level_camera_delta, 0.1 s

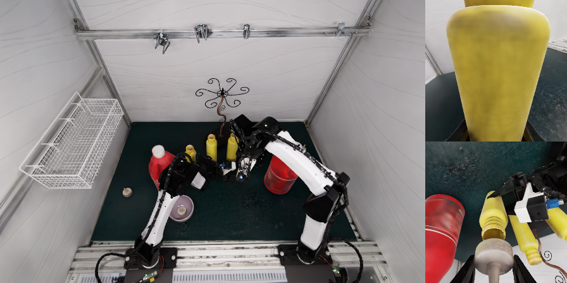R 141 630 435, 2 96 28, -90 -11 42, 42. L 139 798 480, 100 -2 -2, -1 28 -96, 48. Camera 880, 0 76 64, 100 0 0

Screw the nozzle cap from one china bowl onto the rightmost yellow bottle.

R500504502500500498497 L500500500500500500495
